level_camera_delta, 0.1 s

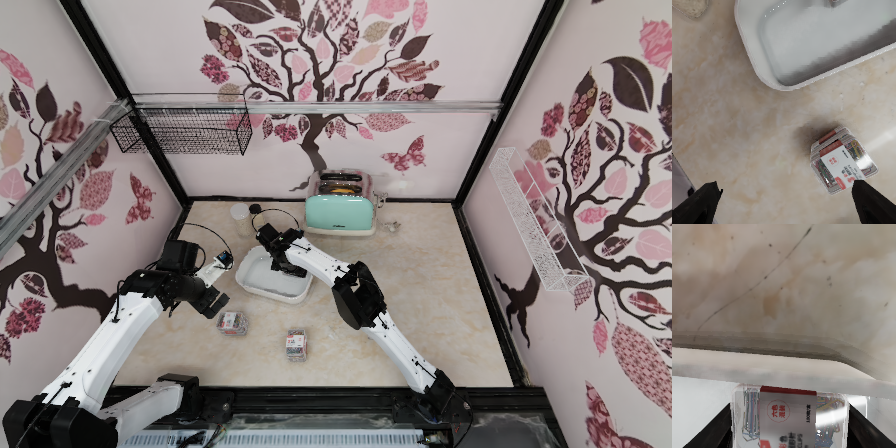R -147 849 516, -2 95 32, 97 9 -21, 69. L -340 723 366, 5 91 41, 77 23 -59, 92. Camera 890, 0 77 64, 100 0 0

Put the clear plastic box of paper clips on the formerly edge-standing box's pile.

R502434501507498505482 L500500500500500500501
